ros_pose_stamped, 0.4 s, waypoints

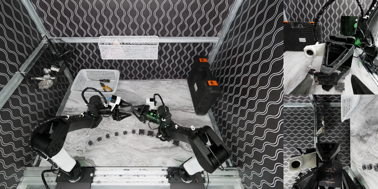R 296 -11 220, 40 91 -2, -3 -1 -100, 37. L 290 12 227, -1 -100 0, -100 1 3, 64. Camera -125 -62 879, 63 0 -78, 0 -100 0
right_pose: {position: {x: 0.2960, y: -0.0111, z: 0.2202}, orientation: {x: -0.696, y: 0.154, z: -0.137, w: 0.688}}
right_gripper: {position: 0.0369}
left_pose: {position: {x: 0.2900, y: 0.0116, z: 0.2271}, orientation: {x: 0.503, y: -0.495, z: 0.491, w: 0.510}}
left_gripper: {position: 0.0644}

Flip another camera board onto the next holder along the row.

right_pose: {position: {x: 0.2966, y: -0.0114, z: 0.2196}, orientation: {x: -0.697, y: 0.156, z: -0.135, w: 0.687}}
right_gripper: {position: 0.0312}
left_pose: {position: {x: 0.2980, y: 0.0076, z: 0.2231}, orientation: {x: 0.515, y: -0.488, z: 0.496, w: 0.501}}
left_gripper: {position: 0.0657}
